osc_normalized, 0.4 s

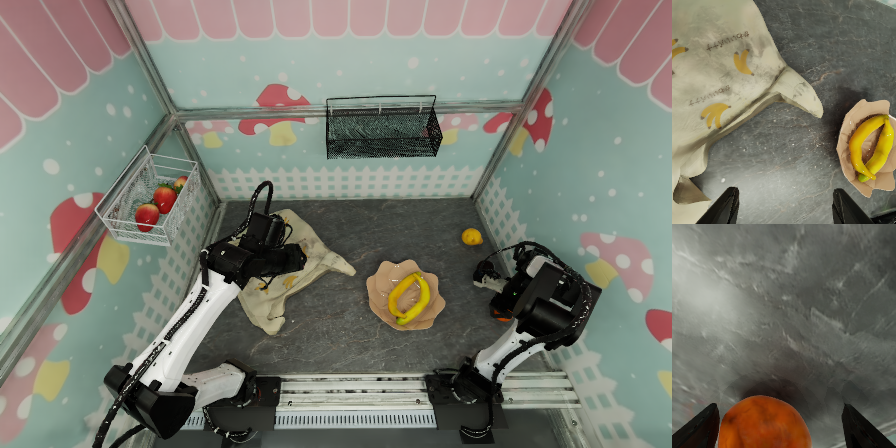R 234 -490 25, -3 1 -100, 73 -69 -3, 77. L 268 160 263, 48 -32 -82, 0 -93 36, 58. Camera -128 43 903, 63 0 -77, -1 -100 -1

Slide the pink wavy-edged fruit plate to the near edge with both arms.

[-0.001, 0.008, 0.146, 0.006, -0.002, -0.007, -0.68, -0.068, -0.281, -0.225, -0.107, 0.161, -0.003, -0.21]
